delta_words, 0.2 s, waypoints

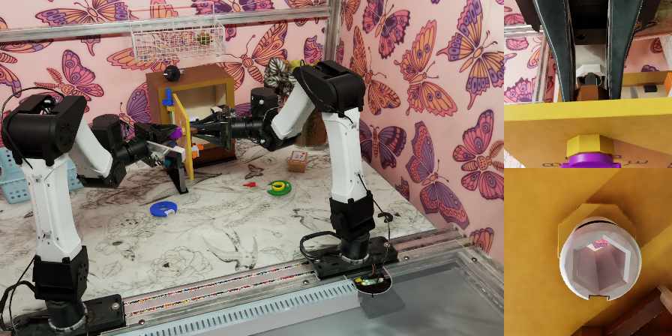R -145 505 1053, -99 -1 -11, -2 100 4, 22. L -203 504 1031, 69 -2 72, -4 100 7, 28. Camera 715, 0 51 86, 100 0 0

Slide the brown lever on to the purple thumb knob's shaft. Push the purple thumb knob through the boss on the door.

R right 2 away 1 cw 1 open 20 L left 1 tipaway 0 open 20
